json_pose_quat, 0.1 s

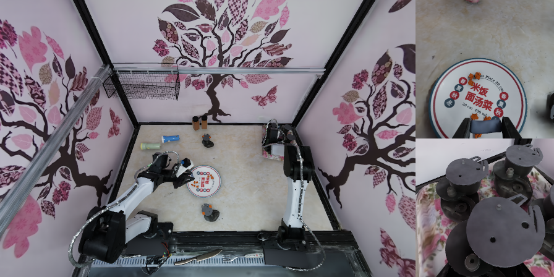R 587 -353 39, 74 -38 -55, -46 -89 0, 55. L 232 142 134, 31 -79 -53, -92 -40 6, 29. Camera -145 37 903, 63 4 -78, 7 -100 1
{"right": {"position": [0.587, -0.353, 0.039], "rotation": [0.110, 0.856, -0.207, 0.461], "gripper": 0.055}, "left": {"position": [0.232, 0.142, 0.134], "rotation": [0.287, 0.740, -0.468, 0.389], "gripper": 0.029}}

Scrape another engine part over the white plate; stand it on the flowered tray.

{"right": {"position": [0.587, -0.353, 0.028], "rotation": [0.110, 0.857, -0.205, 0.459], "gripper": 0.044}, "left": {"position": [0.232, 0.141, 0.134], "rotation": [0.288, 0.740, -0.468, 0.389], "gripper": 0.000}}
